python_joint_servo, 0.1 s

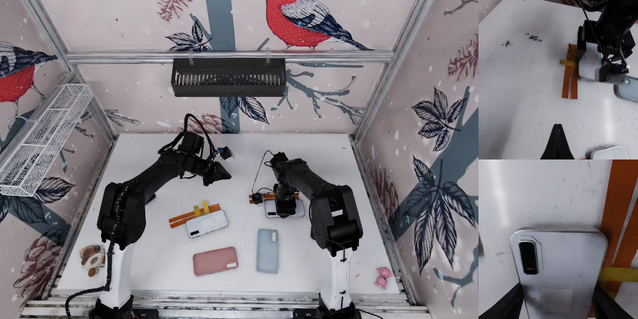R joints 16 118 86 -58 1 -77, 370 -202 24, -1 0 -100, 100 4 -1, 72. L joints -20 127 104 -36 47 44, 446 1 120, 7 -80 -60, -98 -16 10, 0. Camera -103 -53 912, 62 1 -78, 0 -100 -1
right.servo_j([0.273, 2.066, 1.508, -1.009, 0.016, -1.344])
right.gripper.move(0.072)
left.servo_j([-0.355, 2.215, 1.819, -0.630, 0.813, 0.760])
left.gripper.move(0.000)

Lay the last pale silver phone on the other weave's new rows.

right.gripper.move(0.063)
